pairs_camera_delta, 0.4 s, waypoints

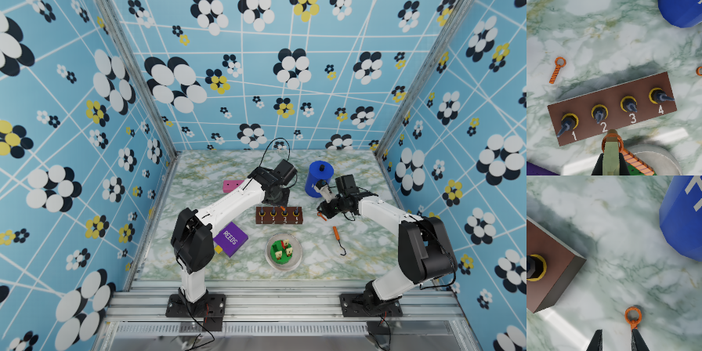R 249 142 924, -37 25 90, 81 -39 44, 21. L 54 94 836, 17 28 94, 96 18 -23, 8. Camera 884, -1 -62 -78

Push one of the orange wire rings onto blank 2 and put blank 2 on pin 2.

R: position x=+36 y=+32 z=-5 rotation rx=-2.3 ry=+5.3 rz=-8.2 grip=+1 | L: position x=-10 y=+0 z=+13 rotation rx=+1.2 ry=-3.6 rz=-0.3 grip=-8
